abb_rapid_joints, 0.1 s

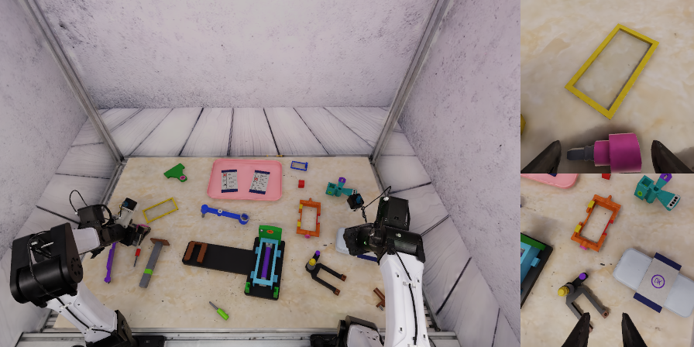R joints -15 57 55 -59 -17 -26, 246 -326 194, 54 14 -83, 25 -97 0, 26. L joints 24 101 43 3 31 37, 379 375 29, 66 -28 -70, -41 -91 -2, 77. Camera -133 -67 892, 66 0 -75, 0 -100 0
T_ROB_R: MoveAbsJ [-15.4,57.2,54.9,-58.7,-17.4,-26.1], vmax, fine, tool0;
T_ROB_R: g_MoveTo 25.7;
T_ROB_L: MoveAbsJ [24.2,101.0,43.0,2.6,31.3,37.4], vmax, fine, tool0;
T_ROB_L: g_MoveTo 77.5;

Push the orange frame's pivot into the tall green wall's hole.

T_ROB_R: MoveAbsJ [-9.3,69.4,60.3,-56.4,-12.5,-15.5], vmax, fine, tool0;
T_ROB_R: g_MoveTo 65.9;
T_ROB_L: MoveAbsJ [26.1,96.2,41.6,-3.4,32.2,39.5], vmax, fine, tool0;
